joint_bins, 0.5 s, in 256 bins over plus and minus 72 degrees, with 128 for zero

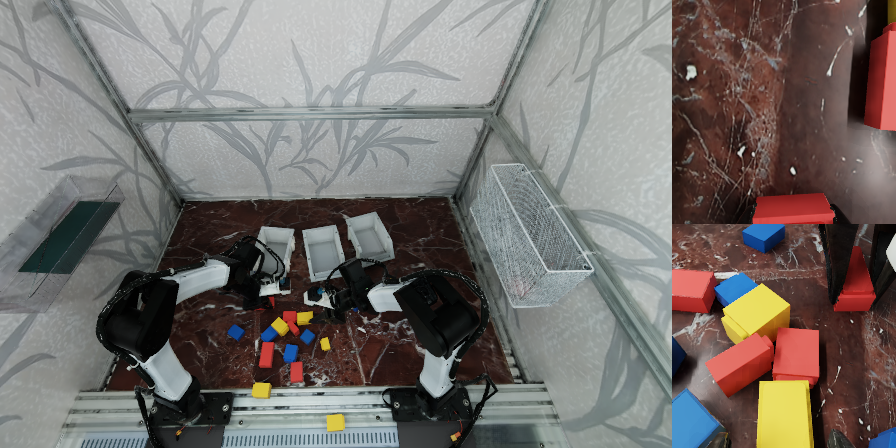R joints 32 103 43 9 -50 -44, 233 1 51, -9 85 -51, 99 10 -1, 46. L joints -19 102 56 -34 20 64, 285 143 17, 2 -36 -93, -100 -9 2, 31. Camera -109 -68 886, 63 0 -78, -2 -100 -1

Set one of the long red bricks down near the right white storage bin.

128 128 128 128 128 128 125 128 128 128 128 128 128 0
